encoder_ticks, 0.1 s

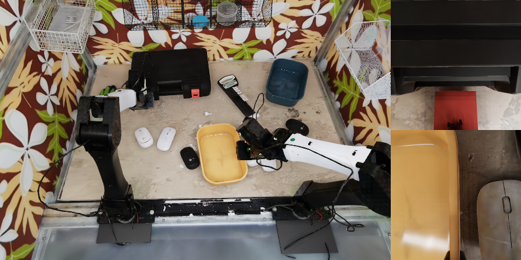R joints 46 71 36 -29 6 41, 203 -116 61, 37 24 -90, 10 -97 -22, 5. L joints -5 111 69 -15 -4 -6, 465 276 39, 53 2 -85, 3 -100 0, 0. Camera -186 44 869, 52 1 -86, -2 -100 -2
2571,2857,2462,1716,2121,2513,5,1996,3313,2833,1872,2008,1976,0

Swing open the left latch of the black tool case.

2574,2867,2458,1725,2141,2513,0,1969,3260,2861,1771,1996,1951,42
